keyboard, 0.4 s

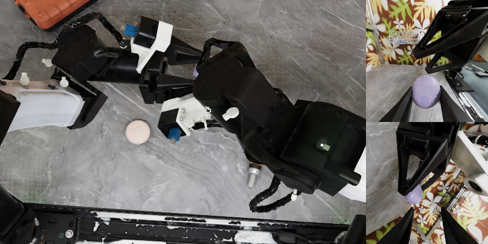R 55 540 257, -20 56 80, -48 -77 41, 50. L 30 589 259, 99 -9 -12, -12 -9 -99, 49. Camera 803, 0 96 29, 100 0 0

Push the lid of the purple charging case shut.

L> x5
